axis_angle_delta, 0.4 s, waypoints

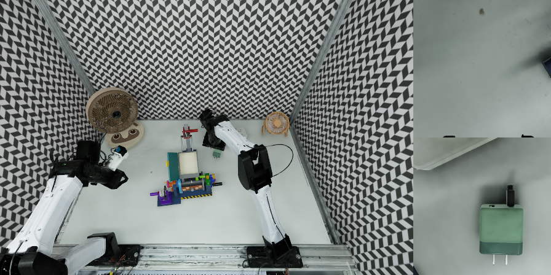R 471 -89 90, 27 -3 -96, -28 -96 -5, 61. L 245 292 184, 39 -17 -90, -41 -91 0, 38. Camera -114 -60 871, 64 1 -77, 1 -100 -1

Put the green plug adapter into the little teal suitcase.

right position: 0.0 -1.2 -1.4; rotation: -0.63 0.67 -0.39 2.9; gripper: 6.1
left position: 0.0 0.0 0.1; rotation: 0.82 0.50 -0.28 0.3; gripper: 3.9
